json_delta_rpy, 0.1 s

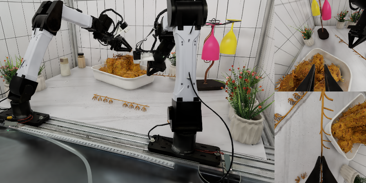R 374 -87 112, 20 51 -84, 82 38 43, 3. L 502 62 193, 25 -86 -45, -97 -22 -12, 20. Camera -503 -342 385, 87 31 -37, 34 -94 -1

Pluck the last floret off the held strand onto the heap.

{"right": {"position": {"x": -4.0, "y": -5.0, "z": -2.9}, "rotation": {"roll": -0.2, "pitch": 1.5, "yaw": -3.6}, "grip": 0.00}, "left": {"position": {"x": 11.0, "y": 9.7, "z": -1.4}, "rotation": {"roll": -0.1, "pitch": -0.4, "yaw": 1.3}, "grip": 0.00}}
